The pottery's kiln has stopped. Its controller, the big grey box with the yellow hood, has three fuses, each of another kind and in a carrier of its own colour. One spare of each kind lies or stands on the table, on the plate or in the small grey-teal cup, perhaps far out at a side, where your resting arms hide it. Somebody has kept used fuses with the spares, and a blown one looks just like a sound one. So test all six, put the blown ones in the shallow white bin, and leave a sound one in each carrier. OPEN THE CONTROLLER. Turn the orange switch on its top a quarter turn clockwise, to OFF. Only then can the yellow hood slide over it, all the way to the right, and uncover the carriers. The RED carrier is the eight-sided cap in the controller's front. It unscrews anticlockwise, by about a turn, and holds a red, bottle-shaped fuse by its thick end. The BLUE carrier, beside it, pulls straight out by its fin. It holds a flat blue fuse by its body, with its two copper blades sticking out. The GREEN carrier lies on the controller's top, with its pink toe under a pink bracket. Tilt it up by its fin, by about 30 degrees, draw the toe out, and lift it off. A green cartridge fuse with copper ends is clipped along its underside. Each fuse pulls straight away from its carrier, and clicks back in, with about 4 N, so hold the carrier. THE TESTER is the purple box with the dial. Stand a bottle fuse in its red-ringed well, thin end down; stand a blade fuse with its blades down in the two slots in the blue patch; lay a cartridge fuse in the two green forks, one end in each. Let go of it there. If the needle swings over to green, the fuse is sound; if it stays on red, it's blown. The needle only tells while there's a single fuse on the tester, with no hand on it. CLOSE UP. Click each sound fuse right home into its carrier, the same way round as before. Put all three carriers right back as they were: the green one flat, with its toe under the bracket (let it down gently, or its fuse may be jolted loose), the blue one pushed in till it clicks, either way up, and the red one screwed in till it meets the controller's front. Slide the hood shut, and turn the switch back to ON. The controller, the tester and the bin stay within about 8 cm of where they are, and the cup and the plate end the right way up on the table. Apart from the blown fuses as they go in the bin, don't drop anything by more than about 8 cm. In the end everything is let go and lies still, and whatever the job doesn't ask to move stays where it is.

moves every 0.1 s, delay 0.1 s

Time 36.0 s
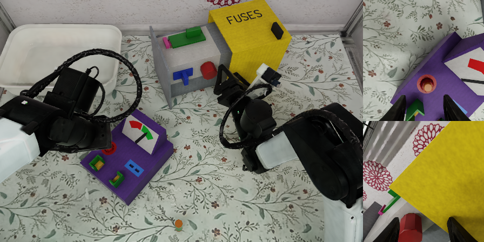C561 R533648368481496598570570516060 L452652318506594534599491506046

R463517482494486498500 L506503503515513506500
R469517484494488498500 L505501505512509505500
R478517488494490497500 L504501505510507504500
R490515493495494497500 L504501504509506503500
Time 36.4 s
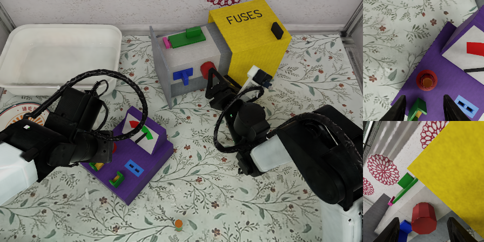C561 R526648365474497596568571521060 L452654315506591541600496494046

R497511497496497498500 L503504501508506503500
R499506498 L503504499508506503500
R500503500 L504503501507505502500
R501500500 L504500504507504502500
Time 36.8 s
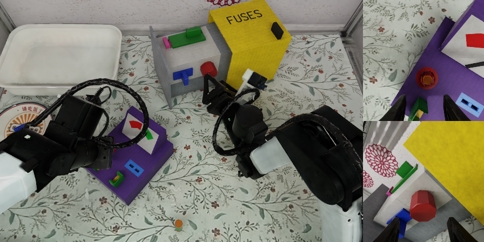C561 R524652364469502595568570521060 L452655314506590544599499489046

L504499506506503501500
R501498500 L504499506506502501500
R501498500 L503499505505502500500
R501498500 L503499505505501500500
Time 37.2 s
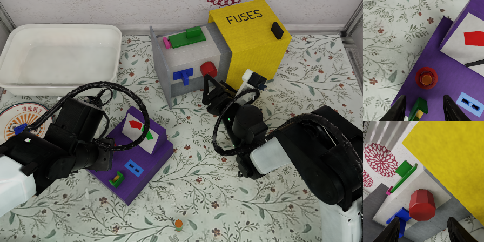C561 R524652364469502595568570521060 L452656314506589545599500488046

R501498500 L503499505504501500500
R501498500 L503499504503501500500
R501498500 L501499502
hold
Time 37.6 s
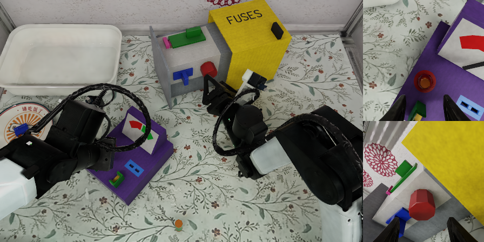C561 R524652364469502595568570521060 L453655315506587548599501486046

hold
R500498501
hold
R500498501
R499498506 L499505502
R498498512 L499510505
R495497520 L500516509
R491499526 L502521512
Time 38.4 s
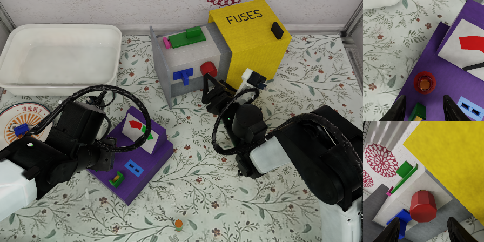C561 R523651365469501595568570521060 L453656315506587549599501485046

R493503526499500500492 L501521513499499500489
R495506523498500499492 L501518513500499500489
R498508515498500499495 L501510510501499499493
R500507509 L500506507
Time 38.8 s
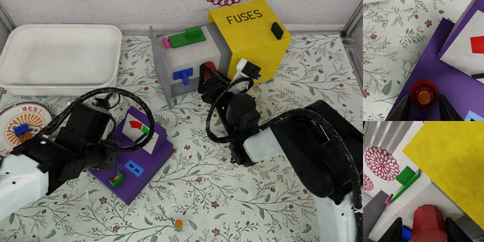C561 R520650372470499595567571522053 L454662318506587548599502485036

R500506505 L499504505
R500504505 L499504504
R501503505 L498504503
R501503505 L497505502
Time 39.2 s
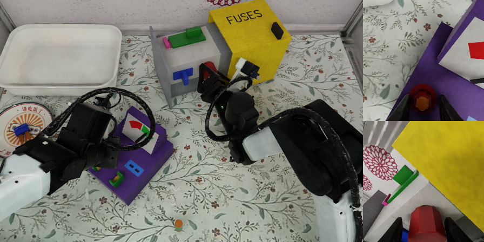C561 R520651373470500595568571521052 L454662319507586550599501485036

R501503504499500499460 L498504501498499500464
R500502503499500499460 L500503501499499500464
R499501501499500500463 L502503500499499499480
R500501502499500500463 L500502500499499500480
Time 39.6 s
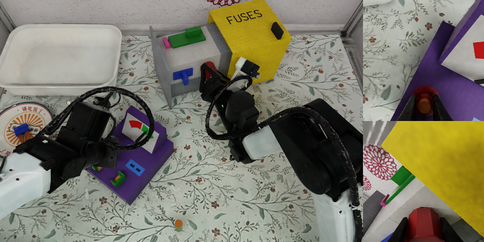C561 R520652373470500595568571521038 L454663319506587549599502485021

R500501501506500479463 L500495500499499500480
R500501501514501458490 L500488499
R500502500520502440490 L500476499
R500502500523502430490 L500465498
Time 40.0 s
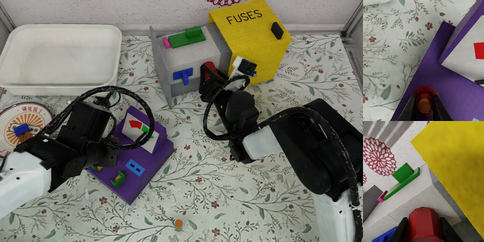C561 R520651373469500595579555525038 L454663319506587548599502485020

R501502500525502425490 L500454499
R501502500525503423490 L500448499
R502502499526503422490 L500453499
R502502499526503421490 L499459498
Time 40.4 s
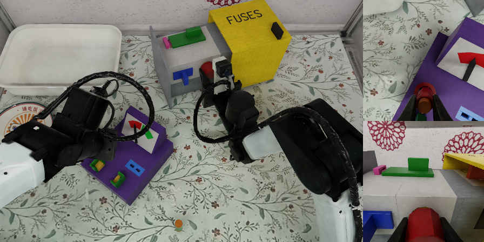C561 R520650373469499595594487531038 L454653320505588547599502486020

R502503499526503421490 L494472496497501503490
R503502499526504422490 L489478496494502506490
R504502499519503443490 L483482497490505510490
R504503499511503463490 L478487497486508513490
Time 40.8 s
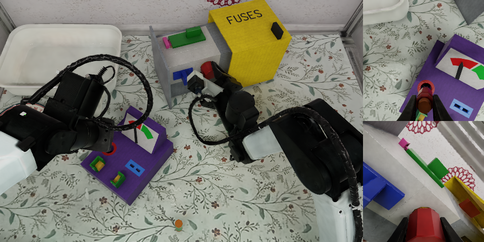C561 R519650373468498595561423519038 L453645321503589545599503487020

R504502499506503480527 L476489495483511515490
R504502499503503489527 L475490493482513516490
R504502499494502515524 L476492491481515515490
R504499499486501539500 L475495490481516515490
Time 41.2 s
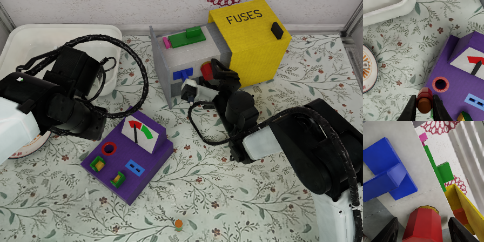C561 R519651373468500595543411514063 L447643323494595532597513479020

R503498499480500559500 L474498488481517514490
R503497499476500570500 L475500488480518513490
R503496499475500576500 L475503486480518512490
R503496499474500578500 L475505486479518511490
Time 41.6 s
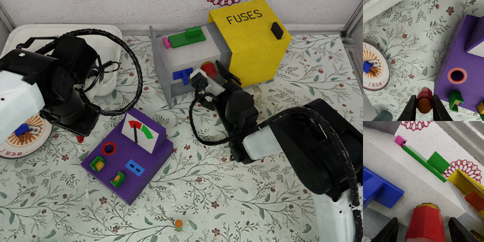C561 R520652373469501595579444527063 L440645324486598516591519464020

R503495498474500580500 L475509483478518510490
R502495498474500580500 L475510483478518509490
R502495498474500581500 L475514481477518507490
R502495498474500580500 L475516481476517506490
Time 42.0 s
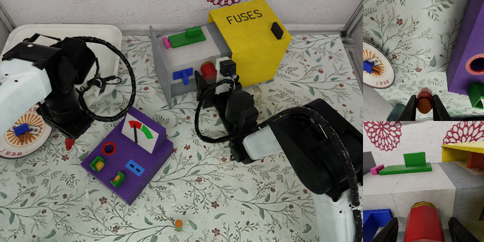C561 R520653373469503595594518530063 L433651322478598499583518447020

R502495498474500580500 L475520482476516505490
R502495498474500580500 L475523483476515505490
R502495498474500580500 L479525484479512504490
R502495498474500580500 L482525485482509503490
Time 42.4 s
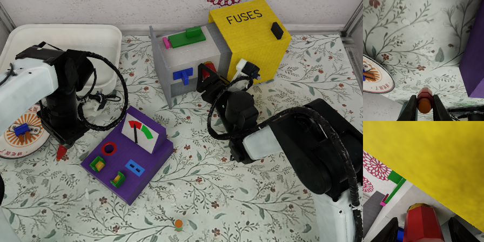C561 R520653373468503595554583516063 L426660321472594482575510435020

R502495498482500559500 L488515486487507502490
R502495498482500559500 L493511487491505501490
R502495498480500563500 L495508488493504501490
R502495498485500550500 L496504489494503500490
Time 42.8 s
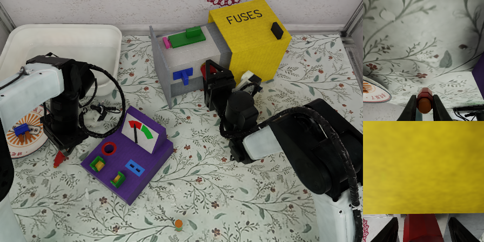C561 R519654373467503594495600495063 L423668319470592474572505431020

R502495498491501532500 L497501490494503501490
R502495498496501517500 L497497490495502500490
R502495498499501510500 L497497490495502500490
R502495498500501506500 L497497490495502500527
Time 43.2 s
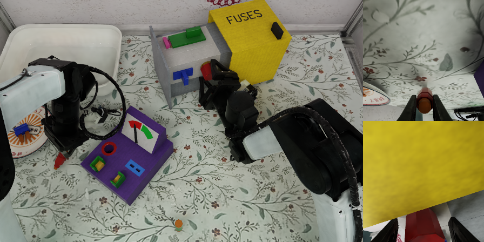C561 R519654373467503594465592485063 L423669319469592474571504430020

R502495498501501504500 L497497490495502500527
R502495498 L497497491496501501523
R501495498 L498496492496501501500
R501496498 L501491495497501501500
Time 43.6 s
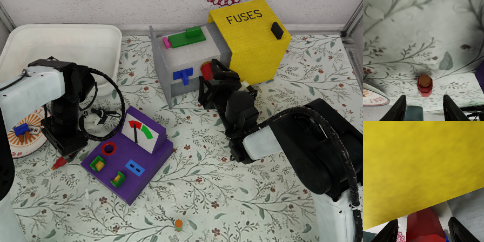C561 R519653373468502595461591485063 L422669318469591473571503429046

R500497498 L504487497
R500497499 L506484501
R499497499 L507482506
R499498500 L507483507
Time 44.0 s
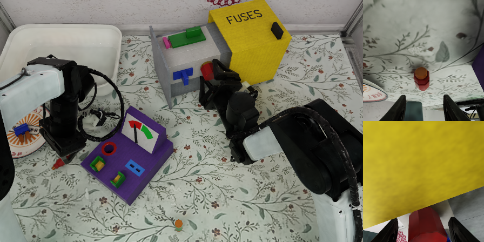C561 R520653372468501595460591485063 L422667317468590470570501429046

R499498500 L507486505
R499498500 L507487503
R499498500 L508488503
L508488504
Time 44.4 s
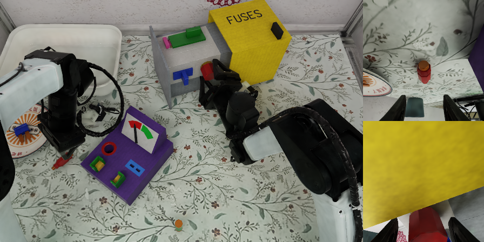C561 R520653372468501595460591486063 L422663318468590470570501429046

L508489504
L507492503
L507495502
L506496502
